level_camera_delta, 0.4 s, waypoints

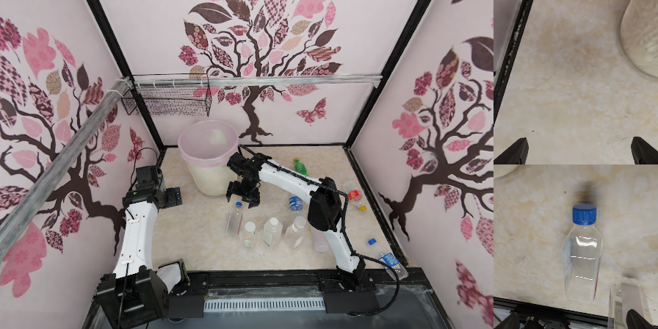R -40 730 424, -31 95 -9, 94 29 -17, 84. L -325 678 409, -14 86 50, 96 0 26, 83. Camera 868, -1 75 66, 100 1 0

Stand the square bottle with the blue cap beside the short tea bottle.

R504517498497500497501 L500500500500500500501
